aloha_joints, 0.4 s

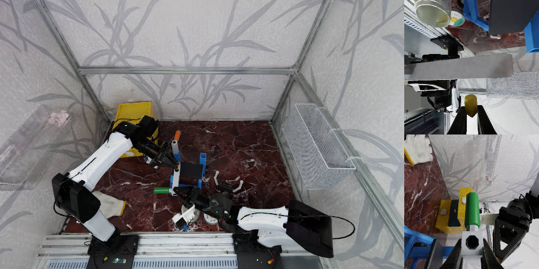R joints 67 69 17 51 2 -89, 152 30 221, 43 90 1, 2 -2 100, 22. L joints -25 98 96 -79 56 -102, 239 39 274, -28 -78 -56, 94 -33 -1, 13. Camera -119 -61 903, 63 -1 -77, -1 -100 1
[-0.434, 1.704, 1.670, -1.371, 0.970, -1.778, 0.15, 1.172, 1.203, 0.304, 0.896, 0.035, -1.560, 0.24]

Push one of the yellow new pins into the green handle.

[-0.409, 1.690, 1.570, -1.284, 1.060, -1.738, 0.08, 1.172, 1.203, 0.304, 0.896, 0.035, -1.560, 0.13]
